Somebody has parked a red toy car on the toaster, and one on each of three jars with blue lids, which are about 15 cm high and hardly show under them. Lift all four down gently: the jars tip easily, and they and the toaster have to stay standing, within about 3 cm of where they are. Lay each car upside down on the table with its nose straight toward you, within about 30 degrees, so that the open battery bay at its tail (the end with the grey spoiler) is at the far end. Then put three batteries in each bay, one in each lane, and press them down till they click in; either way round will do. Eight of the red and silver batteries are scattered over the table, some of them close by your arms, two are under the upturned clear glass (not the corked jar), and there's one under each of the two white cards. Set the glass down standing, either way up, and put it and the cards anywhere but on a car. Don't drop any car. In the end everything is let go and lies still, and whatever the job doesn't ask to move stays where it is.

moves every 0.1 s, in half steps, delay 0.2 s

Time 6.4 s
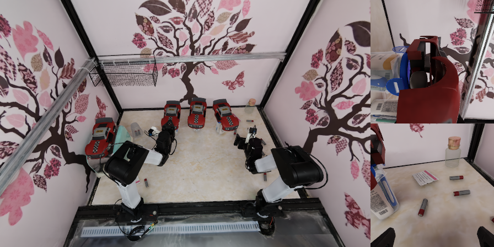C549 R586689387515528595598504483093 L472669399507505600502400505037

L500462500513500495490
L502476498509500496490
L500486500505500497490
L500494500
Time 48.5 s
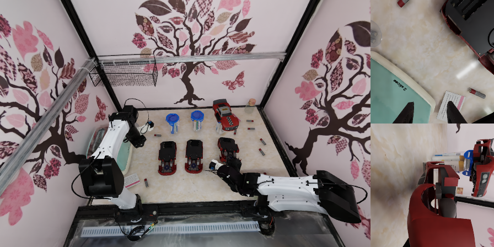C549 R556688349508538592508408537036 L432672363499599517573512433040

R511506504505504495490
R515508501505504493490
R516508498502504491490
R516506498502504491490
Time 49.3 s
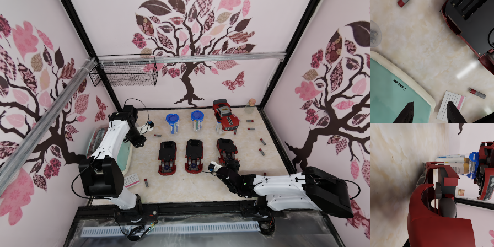C549 R555691349508536593508407536041 L432672363499599517573512433040

R516506497500504490500
R514506497500504492500
R508504498499502494500
R505510495500502498517
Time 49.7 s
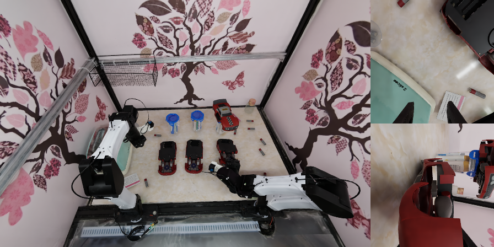C549 R556692349510536593506407535045 L432672363499599517573512433040

R500516492501502504517
R499528486501502506523
R496532482502502508514
R492530483504500509517
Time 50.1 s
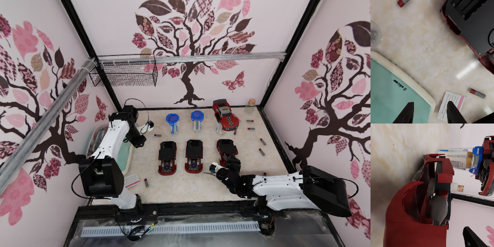C549 R558694348513536592503407536064 L432672363499599517573512433040

R490528484505500511510
R491524486503500512513
R489522486502500510508
R490512492502500510500
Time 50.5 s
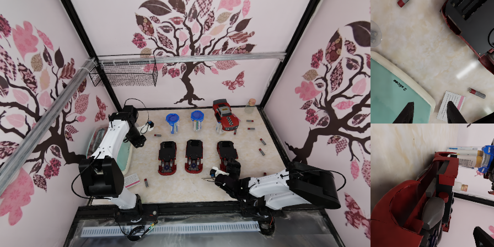C549 R559700345513536592501407537086 L432672363499599517573512433040

R491504496502500508500
R492500500502500508500
R494502499501498506500
R491502498
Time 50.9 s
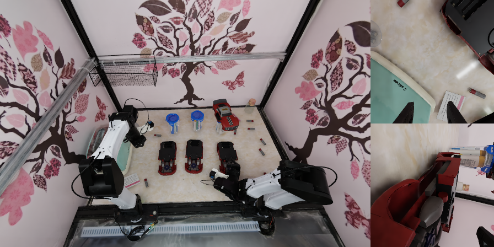C549 R559702344513536592502407536091 L432672363499599517573512433040

R493502497
R493502497
R496502499
hold
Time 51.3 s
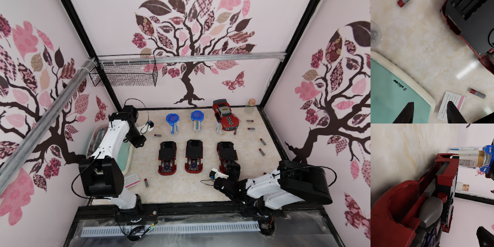C549 R558702344512535593503406535091 L432672363499599517573512433040

hold
hold
hold
R511502485498504498500
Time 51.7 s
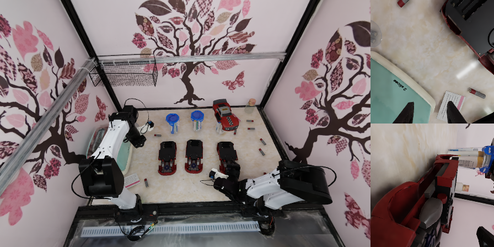C549 R558702344512535593504406535091 L432672363499599517573512433040

R523500472497506497500
R523490458497508495500
R522474452500510498500
R516462445502510498500
R524458441503512493500
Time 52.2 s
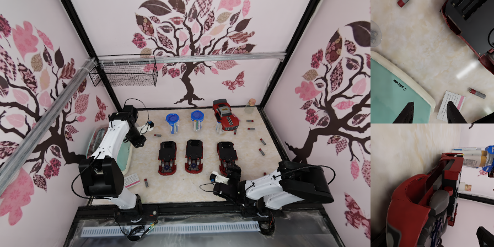C549 R557702339511537592505407537091 L432672363499599517573512433040

R531450446505510485500
R534440449504510483500
R533418466502510481500
R530396479500508482500
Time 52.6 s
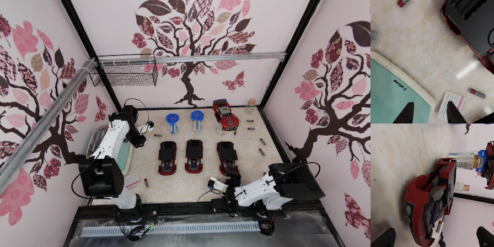C549 R554697330508537593506407536091 L432672363499599517573512433040

R540408497488516482496
R549428508474522485500
R571472531454538486487
R586506546438548487489
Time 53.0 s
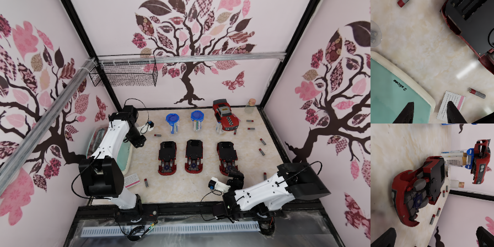C549 R553686326510539591510408539089 L432672363499599517573512433040

R592526553430552491484
R579534550428546500490
R569536552430540509486
R566536557437538520491
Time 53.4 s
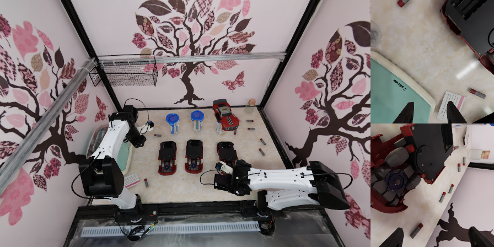C549 R568685335537561570529421554071 L432672363499599517573512433040

R568538567446534533488
R570542574452532543492
R576542583464528557490
R578540591474526567493
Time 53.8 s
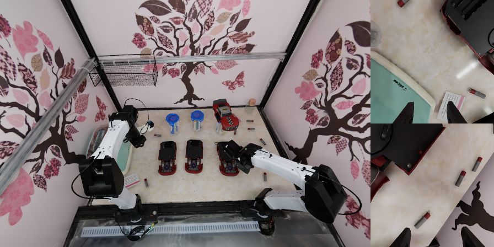C549 R584691344548581534556441558055 L432672363499599517573512433040

R579538597488524574492
R580534599499522576495
R569530589508518570500
R560522577512516563500
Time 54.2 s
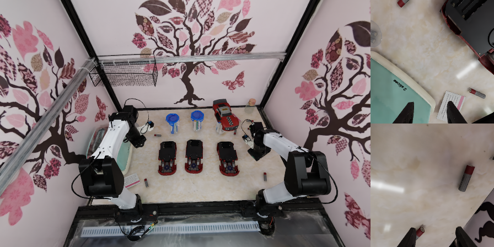C549 R603698357529595511585470543044 L432672363499599517573512433040

R539514555511510549500
R525506539508506535500
R505498521505498523500
R492494512504494518500
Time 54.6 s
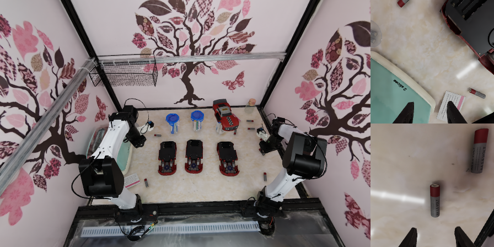C549 R616704367506599511596491527043 L432672363499599517573512433040

R489492505503494514500
R490492502501494512500
R492492500500496510500
R494492499500496508500
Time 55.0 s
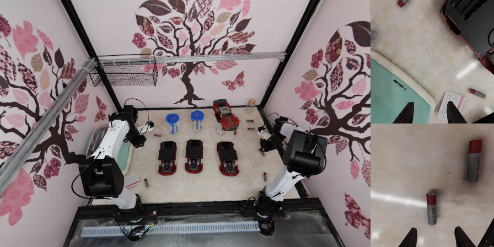C549 R617704370501599513596495527043 L432672363499599517573512433040

R495496497499496506500
R495498497499496504500
R495500497
hold
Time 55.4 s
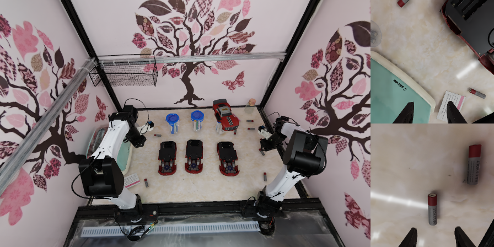C549 R616703370498599515596498528043 L432672363499599517573512433040

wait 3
R502518508502502500500
R503536514504504499500
R500550510
R497556507
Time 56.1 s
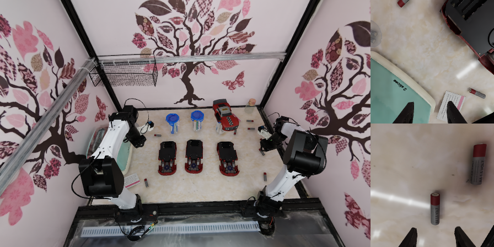C549 R616704370497599514596499529043 L432672363499599517573512433040

R494550499500502500500
R496542499
R496526499
R497516497
